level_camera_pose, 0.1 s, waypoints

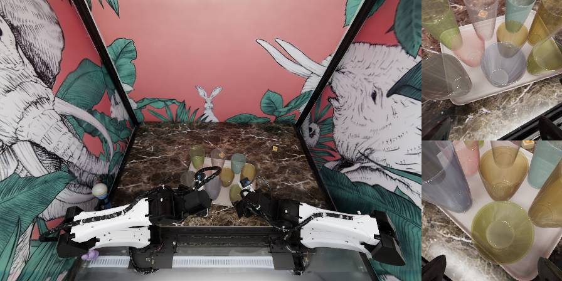R 150 755 285, -37 72 58, 87 4 50, 90. L -41 680 270, 29 74 60, 90 0 -44, 90. Camera 882, 1 77 63, 100 -1 0
R538689321463572558587504550090 L490670317529574560590500456090

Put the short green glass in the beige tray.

R543680318470575559589500546091 L490670317529574560590500456091
